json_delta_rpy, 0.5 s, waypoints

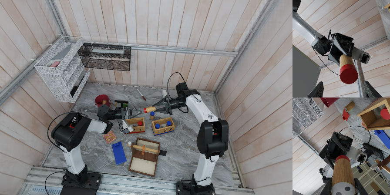R 354 -61 240, -13 94 -32, -56 -34 -76, 29. L 327 28 226, 13 -98 13, 54 -4 -84, 56. Camera -106 -41 880, 64 4 -77, 9 -100 2

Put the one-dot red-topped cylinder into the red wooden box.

{"right": {"position": {"x": -1.3, "y": 1.5, "z": 4.3}, "rotation": {"roll": 1.7, "pitch": 0.4, "yaw": 0.4}, "grip": 0.20}, "left": {"position": {"x": 0.6, "y": 2.4, "z": 2.1}, "rotation": {"roll": -0.2, "pitch": -1.8, "yaw": 0.3}}}
